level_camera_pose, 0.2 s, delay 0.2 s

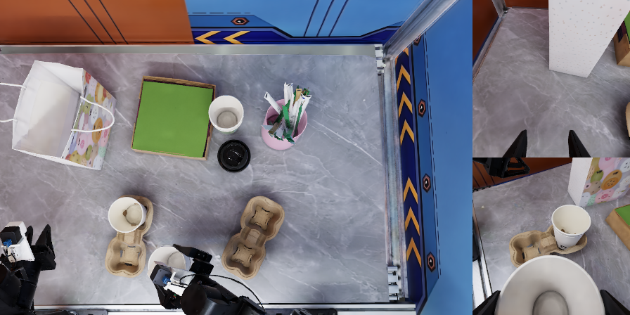R -150 952 -117, -72 58 38, 46 -1 89, 88. L -472 1000 -42, -6 58 81, 100 0 7, 38. Camera 1152, 0 99 14, 100 0 0
R463738221428558538546499589088 L382750240494558581600500507038

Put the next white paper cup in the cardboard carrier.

R459735214420552531536500593086
